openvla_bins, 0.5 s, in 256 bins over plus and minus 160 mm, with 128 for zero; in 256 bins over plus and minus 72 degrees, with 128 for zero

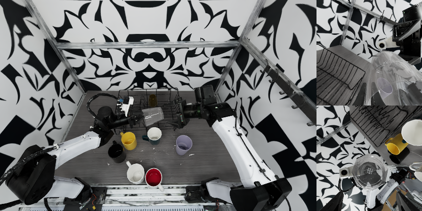R 43 38 592, -85 11 52, 23 96 17, 80. L -65 41 648, 95 -25 19, 29 41 -87, 6. Camera 802, 1 -62 -78

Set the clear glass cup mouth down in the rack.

114 131 141 128 127 130 254 128 128 128 128 128 128 0
